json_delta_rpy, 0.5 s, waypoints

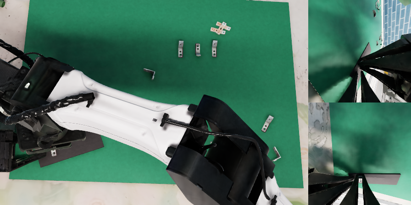R 216 107 24, -2 9 -100, 20 -98 -9, 7. L 196 132 19, 8 -85 -52, -19 -52 83, 6. Camera 1 -3 854, 32 -8 -94, -4 -100 7

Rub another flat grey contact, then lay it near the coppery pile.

{"right": {"position": {"x": 8.8, "y": -30.2, "z": -2.7}, "rotation": {"roll": -1.1, "pitch": 0.7, "yaw": -1.5}, "grip": 0.00}, "left": {"position": {"x": -11.7, "y": 10.0, "z": -21.6}, "rotation": {"roll": 5.5, "pitch": 4.1, "yaw": 2.0}, "grip": 0.08}}
